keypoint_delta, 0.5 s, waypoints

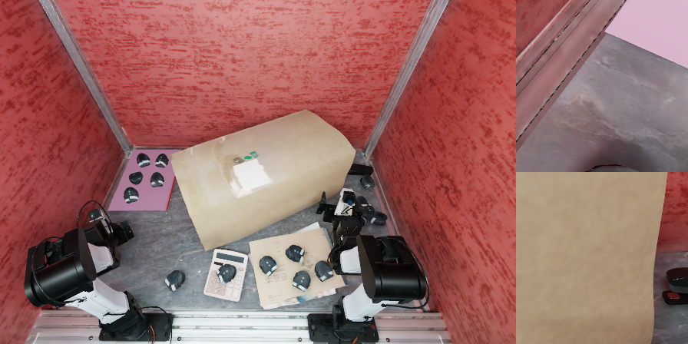R 289 736 497, 13 5 99, 99 2 -13, 91. L -531 858 424, -42 58 70, 86 0 51, 90. Camera 878, 1 77 64, 100 -1 0

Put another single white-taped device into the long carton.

R500500500 L500500500465501479535501521
